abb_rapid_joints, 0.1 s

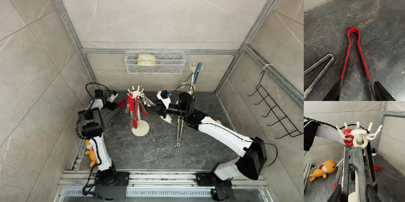R joints 41 86 72 5 -30 -4, 302 68 352, 32 94 -13, 95 -33 0, 35. L joints 17 125 94 -30 28 39, 522 379 66, 54 -33 -78, -50 -87 2, 49. Camera -114 72 885, 64 0 -77, 1 -100 1
T_ROB_R: MoveAbsJ [41.3,86.4,72.0,5.2,-29.9,-4.5], vmax, fine, tool0;
T_ROB_R: g_MoveTo 35.4;
T_ROB_L: MoveAbsJ [16.7,125.4,93.8,-30.3,27.7,39.0], vmax, fine, tool0;
T_ROB_L: g_MoveTo 49.0;

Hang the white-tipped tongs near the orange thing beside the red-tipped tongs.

T_ROB_R: MoveAbsJ [41.6,87.0,67.2,16.1,-29.9,-1.7], vmax, fine, tool0;
T_ROB_R: g_MoveTo 0.0;
T_ROB_L: g_MoveTo 49.8;
